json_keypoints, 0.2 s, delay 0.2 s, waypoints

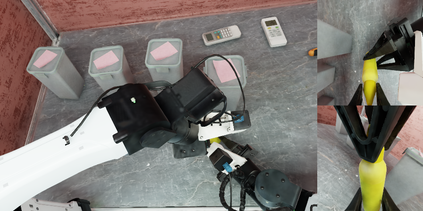R 214 -24 119, 77 63 -13, 62 -66 42, 29. L 200 6 190, 25 -33 -91, -97 -15 -21, 18. Camera 8 4 697, 46 18 -87, 8 -98 -16
{"right": {"points": [122.2, -99.0, 134.1, 199.3, -7.5, 108.3, 229.2, -39.7, 128.9]}, "left": {"points": [170.6, 46.2, 299.7, 181.9, 3.4, 186.5, 219.0, 9.3, 194.5]}}

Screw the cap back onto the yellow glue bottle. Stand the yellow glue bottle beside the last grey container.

{"right": {"points": [121.1, -99.6, 132.9, 202.7, -14.0, 106.6, 223.9, -36.4, 121.4]}, "left": {"points": [168.8, 48.2, 299.6, 186.1, 7.6, 187.3, 211.1, 11.4, 192.7]}}
